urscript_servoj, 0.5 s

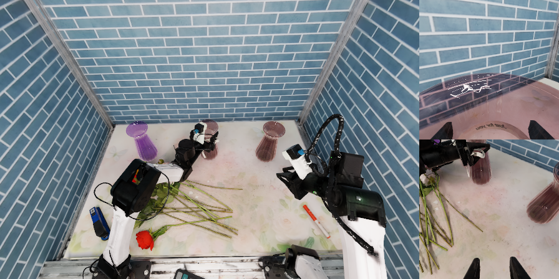R joints -15 52 65 -63 -37 -36, 236 -264 291, 65 45 -61, 57 -82 1, 27. L joints -32 130 76 57 0 0, 530 -26 180, 84 -54 5, -54 -84 0, 71. Camera -60 -25 846, 63 0 -78, -2 -100 -2
servoj([-0.2557, 0.9001, 1.1278, -1.0936, -0.6457, -0.6302]) # right
rq_move(181) # right
servoj([-0.5502, 2.2740, 1.3250, 1.0028, 0.0056, -0.0021]) # left
rq_move(61) # left

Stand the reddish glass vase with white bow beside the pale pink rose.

rq_move(184) # right
servoj([-0.5473, 2.3006, 1.3225, 1.0108, 0.0000, -0.0010]) # left
rq_move(173) # left
